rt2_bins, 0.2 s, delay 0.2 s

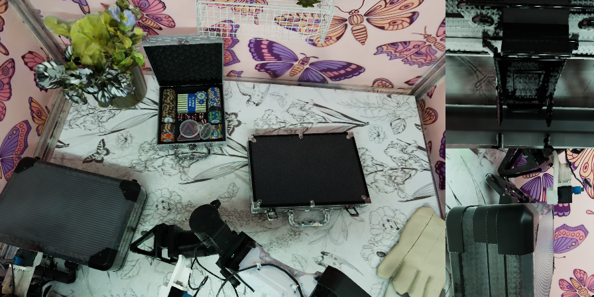R 185 163 111, -20 95 -25, 7 27 96, 82. L 93 414 20, 47 -5 -88, -11 -99 0, 27. Camera 141 -17 775, 42 5 -91, 10 -100 -1

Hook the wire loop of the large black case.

0 128 128 128 128 128 128 35 128 128 128 128 128 128 187
